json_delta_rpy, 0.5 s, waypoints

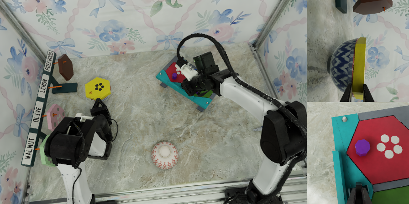R 460 -112 120, 47 35 -81, 59 -80 0, 8. L 442 275 69, 97 21 -14, 14 2 99, 16. Camera 3 52 853, 47 -2 -88, -9 -100 -2

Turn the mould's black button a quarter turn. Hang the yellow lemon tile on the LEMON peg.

{"right": {"position": {"x": -0.6, "y": 0.5, "z": 0.0}, "rotation": {"roll": -0.1, "pitch": -0.3, "yaw": -27.2}, "grip": 0.00}, "left": {"position": {"x": -4.3, "y": -12.0, "z": 17.6}, "rotation": {"roll": 0.0, "pitch": -1.0, "yaw": 11.7}, "grip": 0.00}}
